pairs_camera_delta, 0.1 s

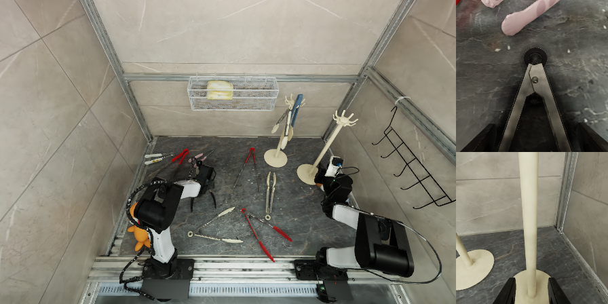R 455 65 869, 18 -65 74, 98 14 -11, 33. L -141 162 994, -13 4 99, 98 -12 13, 78. Camera 885, 1 -64 -77

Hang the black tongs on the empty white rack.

R: grip=+1 | L: position x=+1 y=-4 z=+7 rotation rx=+1.0 ry=+1.3 rz=+0.0 grip=+1
